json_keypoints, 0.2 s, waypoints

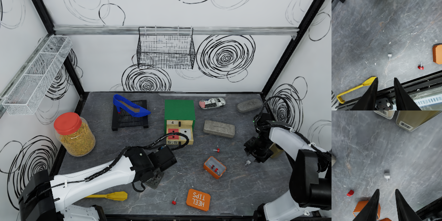R 274 -344 70, 5 -7 -100, -81 -59 0, 34. L 166 114 129, 30 0 -95, -48 -86 -15, 34. Camera -117 58 861, 64 -1 -76, 0 -100 1
{"right": {"points": [268.4, -336.3, 189.7, 296.1, -328.6, 70.1, 252.5, -360.2, 70.1]}, "left": {"points": [129.6, 114.5, 243.8, 152.7, 91.3, 125.3, 178.7, 137.6, 133.5]}}

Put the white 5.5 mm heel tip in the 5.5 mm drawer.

{"right": {"points": [268.5, -336.3, 189.9, 296.3, -328.3, 70.4, 252.5, -360.0, 70.3]}, "left": {"points": [166.8, 112.7, 231.5, 147.8, 92.0, 111.7, 178.0, 137.2, 111.4]}}
